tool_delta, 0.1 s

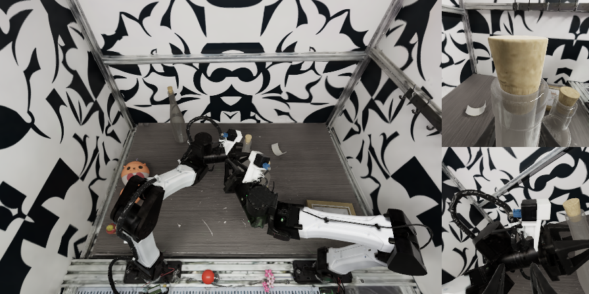R 30 543 374, -35 1 94, 79 54 29, 26. L 101 627 485, 98 5 17, 18 -5 -98, 33. Camera 887, -1 78 63, 100 1 0

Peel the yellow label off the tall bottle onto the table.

R500500500500500500501 L569484466510506507467
